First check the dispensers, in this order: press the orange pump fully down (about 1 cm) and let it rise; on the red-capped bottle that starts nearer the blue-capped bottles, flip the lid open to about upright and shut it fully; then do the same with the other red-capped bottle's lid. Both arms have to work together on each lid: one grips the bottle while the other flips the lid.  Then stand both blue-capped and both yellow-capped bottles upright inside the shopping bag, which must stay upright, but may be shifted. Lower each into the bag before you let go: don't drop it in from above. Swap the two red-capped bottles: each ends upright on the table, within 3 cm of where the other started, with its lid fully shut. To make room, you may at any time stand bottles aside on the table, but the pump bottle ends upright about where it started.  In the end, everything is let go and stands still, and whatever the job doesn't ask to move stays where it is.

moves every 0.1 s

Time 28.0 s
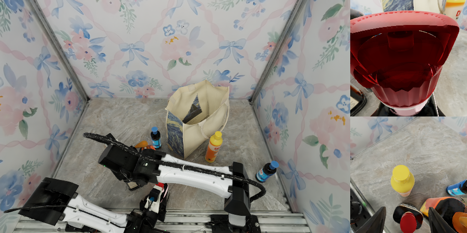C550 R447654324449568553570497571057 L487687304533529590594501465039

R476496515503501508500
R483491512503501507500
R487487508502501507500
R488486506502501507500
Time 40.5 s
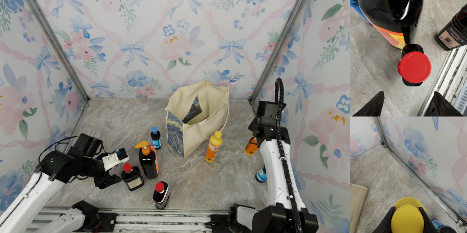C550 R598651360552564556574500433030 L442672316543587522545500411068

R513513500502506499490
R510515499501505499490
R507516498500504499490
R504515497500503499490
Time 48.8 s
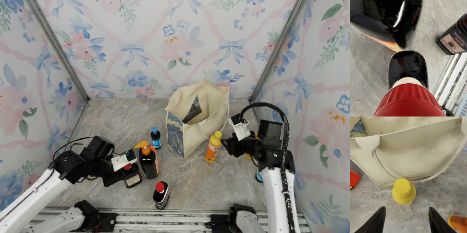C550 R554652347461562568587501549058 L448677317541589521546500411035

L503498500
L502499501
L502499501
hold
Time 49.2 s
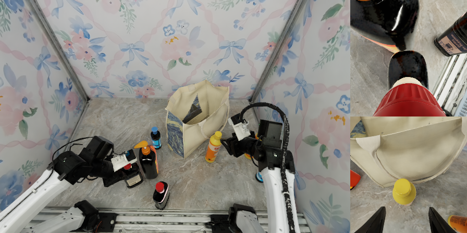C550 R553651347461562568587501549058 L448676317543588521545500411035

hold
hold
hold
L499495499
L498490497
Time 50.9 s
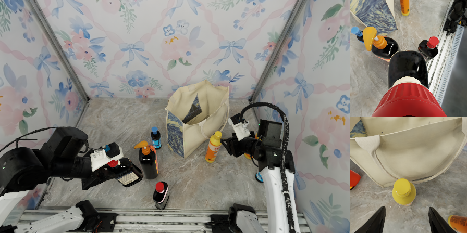C550 R553652347461562568587501549058 L450639305558578525537502407035

L515462502508504493490
L520462509510504493490
L530470518510505494490
L537473525510505494490
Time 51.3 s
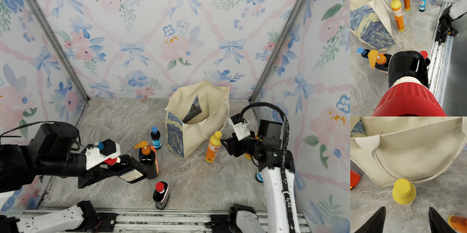C550 R553652347461562568587501549058 L456628304566572524530505405034

L546478531511505494490
L553480533512506494490
L560488533512508495490
L562494532512508496490
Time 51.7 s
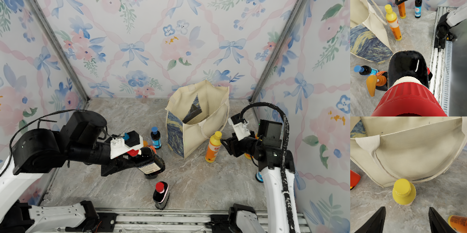C550 R553652347461562568587501549058 L471628310568571519520506402034

L563504530511508498490
L563513529510508500490
L561522526507507502490
L557530523506505504490
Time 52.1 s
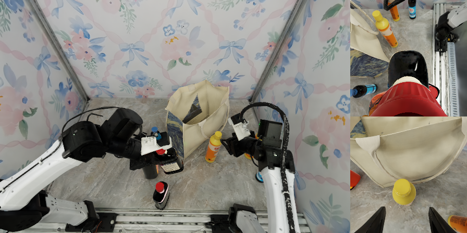C550 R553652347461562568587501549058 L489636315566574512510507401034

L551536519504504505490
L546540515502503506490
L540543512501502506490
L535547509500502507490
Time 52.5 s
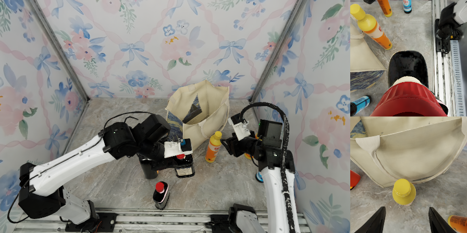C550 R553651347461562568587501549058 L503649317560580506503505400034

L530549506499501508490
L526549504499501508490
L521545503500500507490
L517541503500499506490
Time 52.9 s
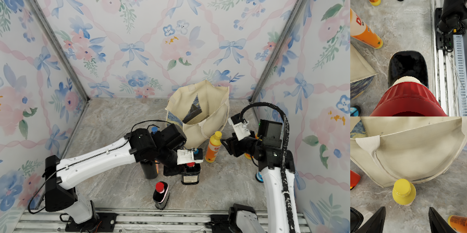C550 R553651347461562568587501549058 L510663316553585500500501400034

L512535503500499505490
L510530504501499504490
L507527504501499504490
L505526503501499504490
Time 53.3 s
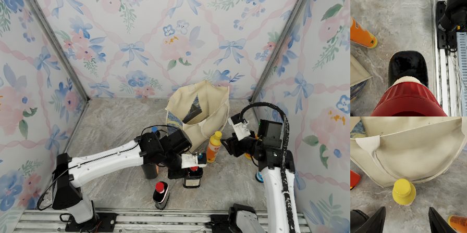C550 R553651347461562568587501549058 L513670316551586498499499400034

L504527503501499504490
L502528503501499504490
L501528503501499504490
L500528503502499504490
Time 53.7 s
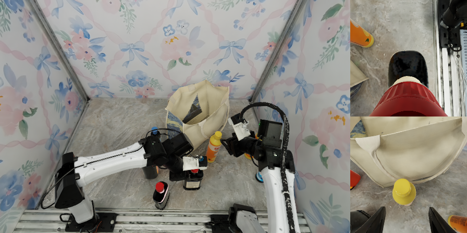C550 R553652347461562568587501549058 L514676316550587498499498400034

L500528503502499503490
L500528503502498503490
L500527504502498503490
L500525504502498502490
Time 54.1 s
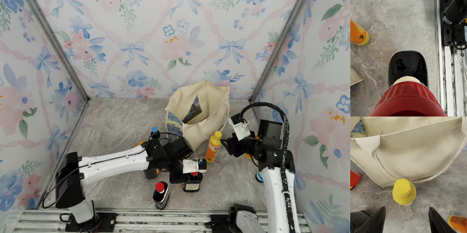C550 R553652347461562568587501549058 L514682315549587497499498400034

L500519504502499502490
L499515504502499502490
L499511504502499502490
L499510504502499503490
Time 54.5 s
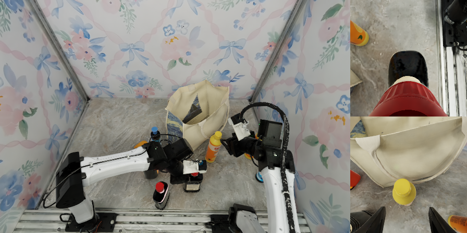C550 R553652347461562568587501549058 L515683316550586498499498400034

L497511503502499503490
L497511503502499504490
L497510503502499503490
L497508502501499503490
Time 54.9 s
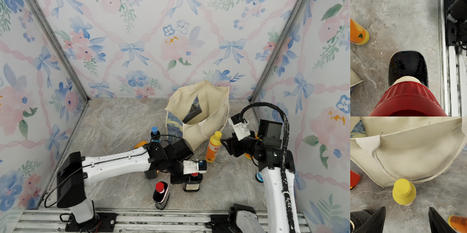C550 R553652347461562568587501549058 L515684316549587499499499400034

L497506501
L497506500
L497505500
L497505500
L497505500
L497505500
L497505500
L497505500
L497505499
L497505499
L497505499
L497504499
L497504499
L497504499
L497504499
L497504499
L497504499
L497504499
L497504499
R492508508 L498504499500500501531
R484516515 L498504499500500501531
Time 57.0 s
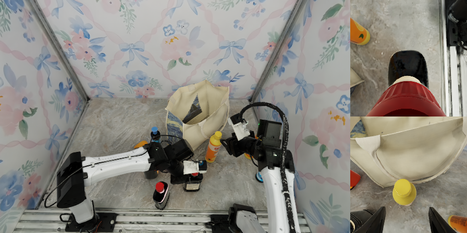C550 R552652347461562568587501550058 L514685316549587500500500400050

R480523523 L498503499500500501527
R483528528 L500497499
R491521526501504500500 L495490499
R496513523502504500500 L491483499
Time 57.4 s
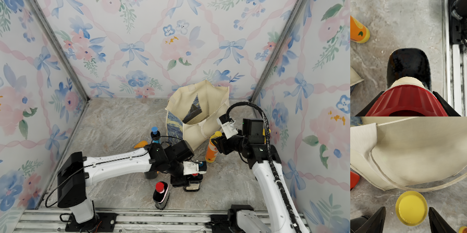C550 R546660353460565565586502551058 L514686317548588501500501400064

R500504515504504500500 L487476499
R500501509504503501500 L484468498
R500503505502502501460 L485460497498497498500
R500504503501501501460 L488453498498493496500
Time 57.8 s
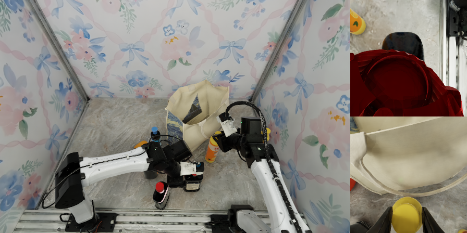C550 R546660355461563567587501549035 L510684315543590499501498400064

R499504502501501500462 L497448498497484493500
R499504502501501500471 L502447496495476492500
R500504502501501500471 L502450490498471493500
R501504501500501500471 L501454484501470495500
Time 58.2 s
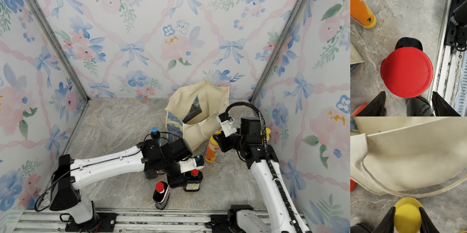C550 R546660356461562568587501549031 L509676313542591505521495402064

R500492506505500501490 L493461482510483499500
R498480510510499501490 L486465486518494502500
R498470511512499501490 L482470491523505505500
R497460512514498501490 L482473493525511506500
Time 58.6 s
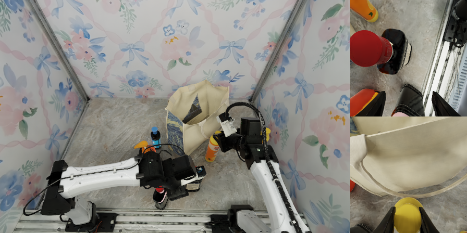C550 R546660356461562568587501549031 L506673304535592518522510403064

R497454512514498501490 L485475492525516507500
R497449511514498501490 L487477491526520508500
R497444510514498501490 L487479489526523509500
R497441509514498502490 L486480488527524510500
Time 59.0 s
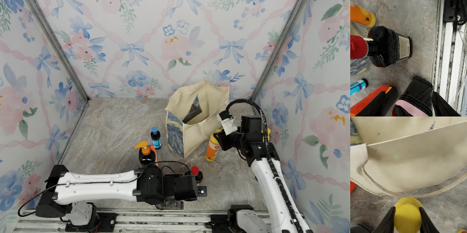C550 R546657356462562568588501548031 L503672298529590532498534406064

R499446503511500503490 L482483488528526513500
R501454498507502505490 L479487488528528516500
R504461492504504506490 L476490489529529519500
R507465489502505507490 L475491490529529520500
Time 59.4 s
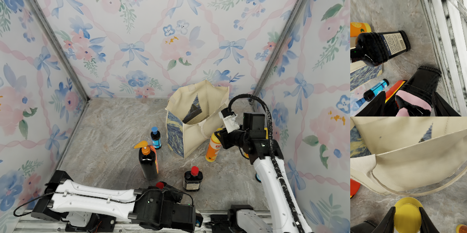C550 R547654354463565566589505545031 L498673291523586546462552423064

R512460488507506505490 L474492491530528522506
R514452489513505502490 L474492493530528522506
R519447488519506499490 L474494495530527523500
R524444489522506497490 L475496497530527525500
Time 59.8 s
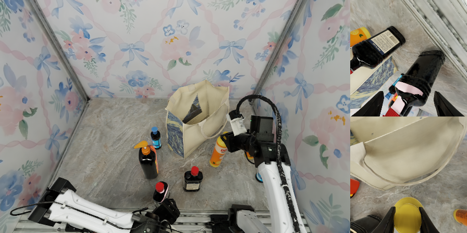C550 R553652349469566568593507536031 L491675285521576562430555455070

R529450488521509495490 L477496499530526525500
R531457488519510495490 L479497500531526526500
R529466487516511495490 L480498501531527527500
R529474487514512496490 L481498501531527528500
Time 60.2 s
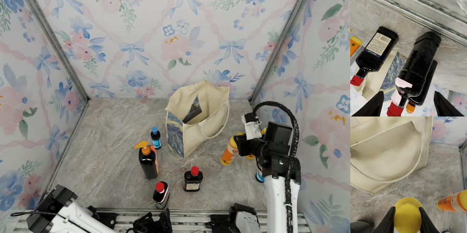C550 R565647344483561578598501520031 L485678282522562575409540493070

R526481487512512496490 L483497503530527527500
R525484488511512496490 L485497504530527527500
R521485491511511496490 L490499511527524525500
R519485494511510496490 L496501517524521522500
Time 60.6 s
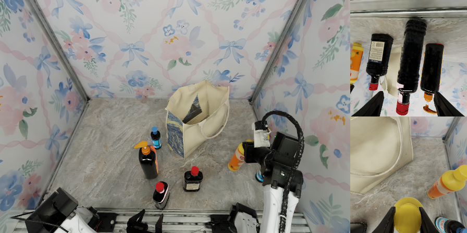C550 R573651339496562579600501505031 L479682282527548583404512525070

R513488499512506495490 L505502524517514514500
R509491503512503495490 L512502528510509507500
R505499505510501496490 L513495521504505500500
R503503506509500497490 L511489510502504497500
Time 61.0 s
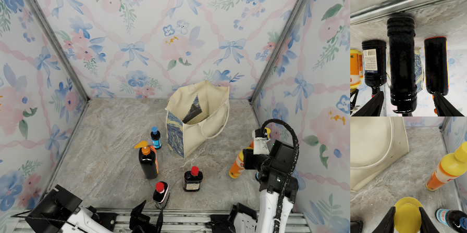C550 R575659336499564577600501500031 L480686290528543586405497533070

R503500505507500498490 L509486501501504496500
R502506500501500499490 L506487500502503497500
R502503501 L503487501501502497500
R502503501 L502487502501501497500
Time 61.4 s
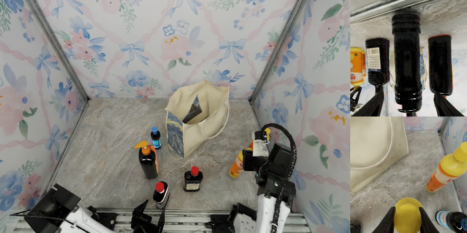C550 R575660335500561579600501499031 L481685290531542585406497535070

R502503501 L501489502501501497500
R502503501 L501492501
R502503501 L501496501
R502503501
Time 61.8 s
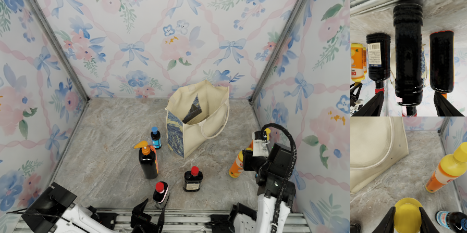C550 R575660335500561579600501499031 L482683290532541586407499536070

R502503501
R502503501
R502503500 L503505507
R502503500 L505511515
R502503500 L508515522
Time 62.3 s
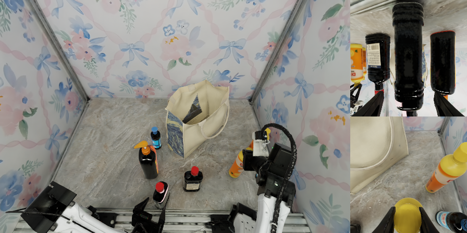C550 R575660336500561579600501499031 L482685293532541586406498535070

R501503500 L510517525
R501503500499500500523 L512513518
R501503500499500500523 L513510512
R501503500499500500520 L511505504
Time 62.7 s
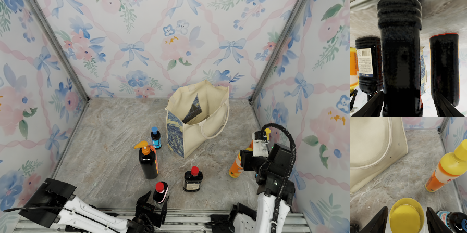C550 R575662336500562578600501499052 L484688299531541586406497535070

R500497499 L508503501
R499487491 L505503500499501498460
R498481483 L502503501499500499460
R496475476 L501503501499499499460
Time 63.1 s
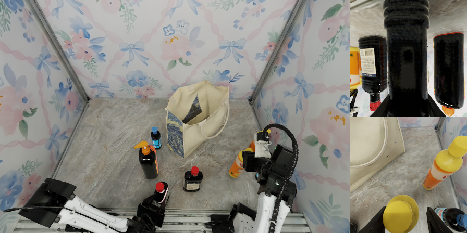C550 R578660334503563578600500496052 L485688299532541585407498536039

R491472473502497500500 L501503502499499499461
R482471474500493501500 L500503501499499499462
R472471476499488502500 L500503501499499499462
R462472483497483505500 L501496502502499497462
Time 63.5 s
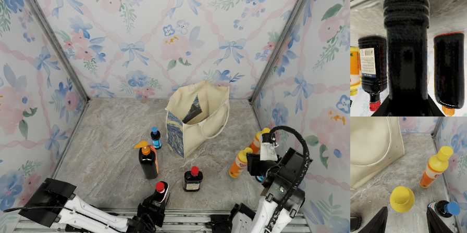C550 R576650327503561580600496499052 L485688299532541586407498536039

R458478489495481507500 L503489504505498495490
R457486494491480510500 L503479504506498494490
R458491495490481511500 L503470505507498493490
R462493495489484512500 L503464504507498493490
